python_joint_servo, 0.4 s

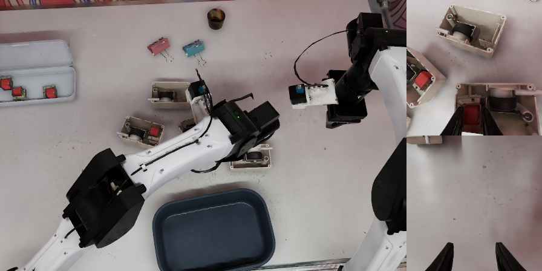R joints -2 116 99 -74 -5 -94, 383 -305 102, -1 9 -100, 100 3 -1, 49. L joints -54 140 120 -73 -37 -74, 352 -12 54, 46 39 -80, 40 -89 -20, 20. Camera 10 -15 878, 38 -2 -93, 1 -100 2
right.servo_j([-0.035, 2.024, 1.723, -1.290, -0.091, -1.647])
right.gripper.move(0.049)
left.servo_j([-0.948, 2.446, 2.100, -1.268, -0.649, -1.299])
left.gripper.move(0.020)

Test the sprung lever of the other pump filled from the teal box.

right.gripper.move(0.050)
left.servo_j([-0.938, 2.301, 1.861, -1.005, -0.620, -1.281])
left.gripper.move(0.013)
